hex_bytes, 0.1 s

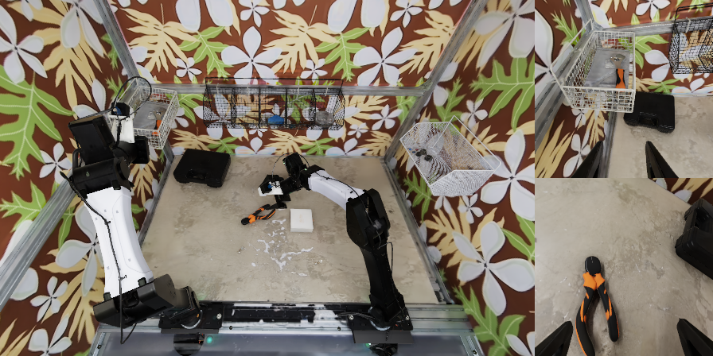R -4 770 522, -76 64 -1, -29 -32 90, 95. L -365 437 486, -14 42 90, 98 16 8, 40. Camera 885, 0 78 63, 100 0 0

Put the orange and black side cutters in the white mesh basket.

80A7FA8258457FF7EE000800800800800800800952
